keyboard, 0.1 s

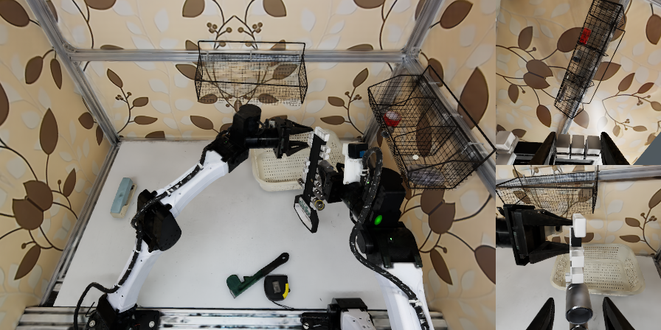R 205 532 415, -25 27 93, 97 12 23, 46. L 161 536 529, 99 8 10, 4 -93 37, 40. Camera 889, -1 78 63, 100 1 0

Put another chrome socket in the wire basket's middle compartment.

R> f1 w1 L> x40
